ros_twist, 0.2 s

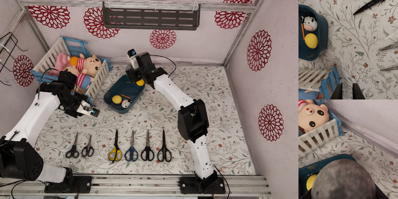R 525 28 194, 63 46 -62, 58 -81 -1, 66. L 300 240 168, 19 -23 -95, -88 39 -27, 14. Camera -107 -39 918, 53 -2 -85, 0 -100 2

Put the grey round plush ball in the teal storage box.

right_twist: {linear: {x: 0.004, y: 0.106, z: -0.044}, angular: {x: -0.01, y: -0.02, z: 0.07}}
right_gripper: {position: 0.063}
left_twist: {linear: {x: 0.000, y: 0.000, z: 0.000}, angular: {x: 0.00, y: 0.00, z: 0.00}}
left_gripper: {position: 0.014}
